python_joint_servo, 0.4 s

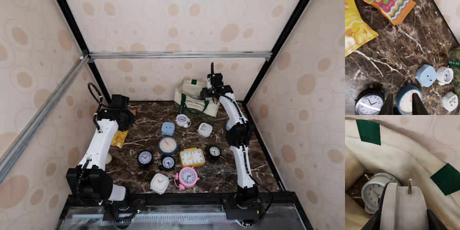R joints 12 143 152 -52 5 3, 631 -192 213, 72 7 -69, 11 -99 2, 55. L joints -2 83 82 -59 1 -48, 356 290 240, 51 -4 -86, 62 -68 40, 23. Camera -123 68 882, 64 -2 -77, -1 -100 1
right.servo_j([0.209, 2.500, 2.657, -0.913, 0.083, 0.044])
right.gripper.move(0.055)
left.servo_j([-0.030, 1.448, 1.439, -1.029, 0.020, -0.843])
left.gripper.move(0.023)

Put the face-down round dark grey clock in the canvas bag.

right.servo_j([0.198, 2.547, 2.690, -0.926, 0.031, 0.075])
right.gripper.move(0.015)
left.gripper.move(0.024)
